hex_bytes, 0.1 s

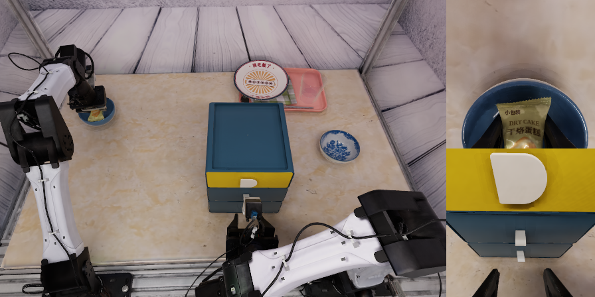R 57 624 237, 1 43 90, 100 0 -1, 45. L -422 708 656, -6 94 33, 98 0 18, 39. Camera 747, 0 82 57, 100 0 0

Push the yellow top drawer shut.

8008008008008008007C67FA7FE7FE80080080092F
